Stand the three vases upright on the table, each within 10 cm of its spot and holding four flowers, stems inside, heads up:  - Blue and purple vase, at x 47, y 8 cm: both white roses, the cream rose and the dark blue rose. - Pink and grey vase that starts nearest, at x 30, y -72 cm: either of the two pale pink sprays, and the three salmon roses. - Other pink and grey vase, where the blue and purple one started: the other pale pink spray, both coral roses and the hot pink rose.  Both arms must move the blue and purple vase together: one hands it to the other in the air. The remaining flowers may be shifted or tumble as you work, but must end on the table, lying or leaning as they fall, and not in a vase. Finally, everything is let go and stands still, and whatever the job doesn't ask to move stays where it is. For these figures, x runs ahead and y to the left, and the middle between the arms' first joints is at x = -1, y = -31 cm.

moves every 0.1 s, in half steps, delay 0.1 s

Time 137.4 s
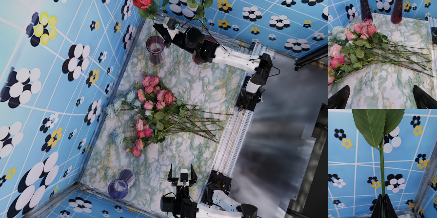C586 R493708356413501548548495587003 L528745198502548588600500498092

R492568502489498496497
R490568503491500495497
R487584504488498493497
R485588505487498491497
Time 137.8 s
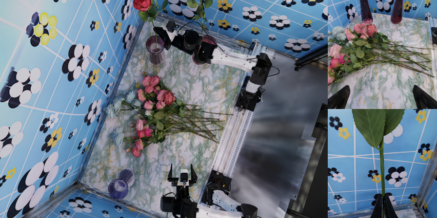C586 R492716356412504548548499588003 L528745198502548588600500498092

R488578503489498492497
R490570503490500494497
R494560501494500496497
R494552501495500498497
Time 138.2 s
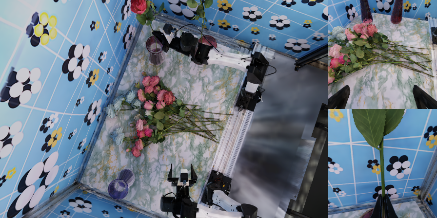C586 R490727357412510547547501588003 L528745198502548588600500498092

R496540500
R497536499
R499534498
R499534498
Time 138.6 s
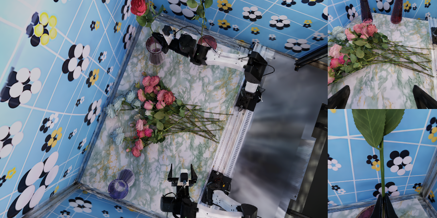C586 R490731357412511547547503588003 L528745198502548588600500498092

R499536498
R499536498
R499536498
R499534498
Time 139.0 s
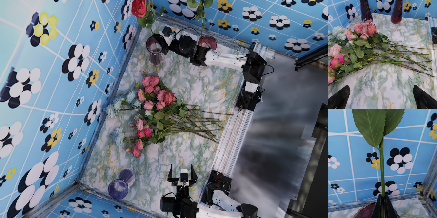C586 R490734357412511547547503588003 L528745198502548588600500498092

R499528498
R499524498
R499518498498500496533
R501518497498500496533
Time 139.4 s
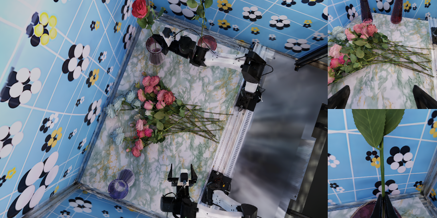C586 R490736357412510547547503588003 L528745198502548588600500498092

R501520497498500496524
R501520497
R499520498
R499516498
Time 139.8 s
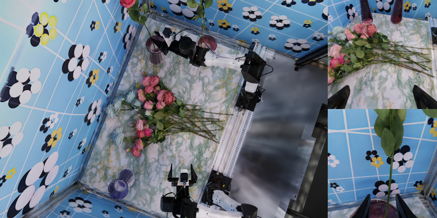C586 R490736357412511547547503588035 L528745198502548588600500498092

R499510498
R500506500
hold
hold
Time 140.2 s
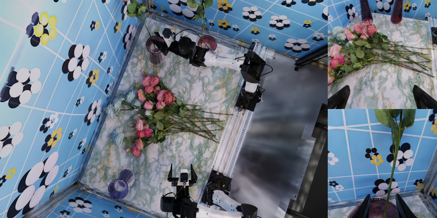C586 R490738357412512547547503588035 L528745198502548588600500498092

hold
R515496490 L498502505498492496500
R532494482 L494504510496486491500
R557484470 L492508515493474486493
R576450463503500505500 L485510519489464481493
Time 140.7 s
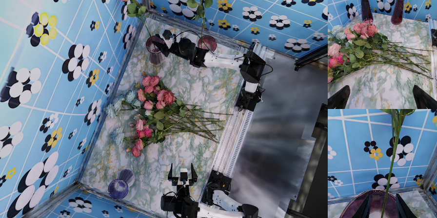C586 R492743356413516547548503588035 L528745199501548588600496500091

R562436468504500509500 L484512512490468485500
R557432457503498507500 L475510512488464484494
R557446448504496503500 L469514513487458482494
R552464452 L472514511489464486500
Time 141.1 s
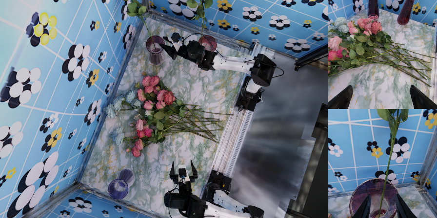C586 R501739351412515546547503588035 L528746202495552585598488513083

R548470443502494495500 L471510510489462487495
R542476435499490489500 L468508507489460487495
R544488425498488483500 L469510510489462487500
R545490418499486480500 L471508510490460489494
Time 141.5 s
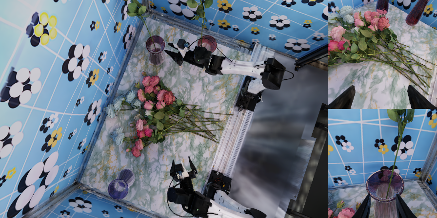C586 R507737341411518541542503591035 L527748205489557581594479527077

R547496417498486479500 L469508509490460489494
R548504416499486476500 L469506509490458489500
R548508416499486474500 L466506508488458490494
R548510416499486471500 L464504509489458492494
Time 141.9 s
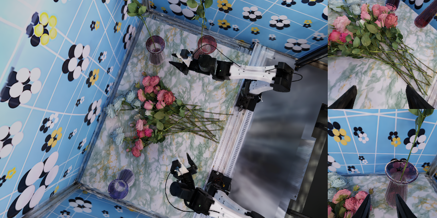C586 R512737327409527532534501594035 L526750208484563576587472542071

R551512417499486471500 L462502509489458492500
R557512421499484471500 L460498513491456491494
R562508426500482473500 L456494515491454491494
R558502441500484478500 L457486512494456496500
